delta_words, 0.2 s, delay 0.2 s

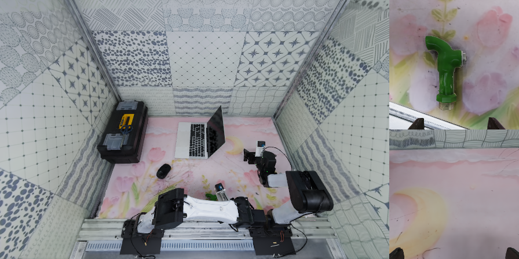R 352 830 501, -6 39 92, 100 5 4, 91. L 131 812 184, -13 89 43, 94 -4 35, 56. Camera 907, 0 78 63, 100 0 0

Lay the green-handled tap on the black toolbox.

R right 0 L left 8 near 4 tipleft 3 close 1
